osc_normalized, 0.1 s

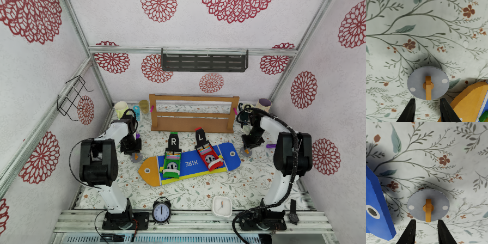R 358 -317 62, 0 0 -100, 19 -98 0, 29. L 315 316 64, 1 -1 -100, 16 -99 1, 32. Camera -140 60 876, 64 -1 -77, 0 -100 1

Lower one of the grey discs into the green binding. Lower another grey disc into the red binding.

[0.000, 0.000, 0.000, 0.000, 0.000, 0.000, 0.36, -0.002, -0.001, -0.001, 0.000, 0.000, 0.000, 0.29]
